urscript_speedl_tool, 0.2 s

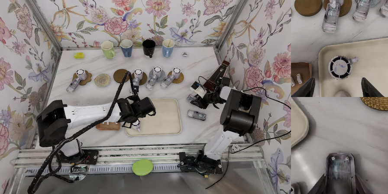R 290 857 475, -52 78 34, 60 6 80, 42. L -52 774 392, 2 78 63, 100 3 -8, 69. Camera 878, 0 87 50, 100 0 0

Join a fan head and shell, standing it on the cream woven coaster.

speedl(in_tool([-0.018, -0.004, 0.018, 0.00, 0.00, 0.00]), a=5) # right
rq_move(255) # right
speedl(in_tool([-0.054, 0.021, -0.013, -0.04, 0.16, -0.01]), a=5) # left
rq_move(69) # left
